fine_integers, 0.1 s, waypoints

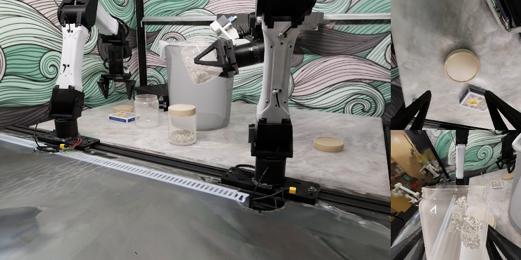R 141 -72 235, -36 91 -23, 89 26 -37, 85. L 352 413 70, 0 1 -100, 30 -95 -1, 92. Camera -626 -463 324, 84 45 -30, 47 -88 0
14126,-7197,23524,-13145,-12908,-5688,8494,35209,41340,7022,-30926,-4827,28,9241

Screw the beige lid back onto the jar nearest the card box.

14054,-7170,23560,-13137,-12851,-5606,4343,35797,39977,2864,-30974,-4809,262,9358
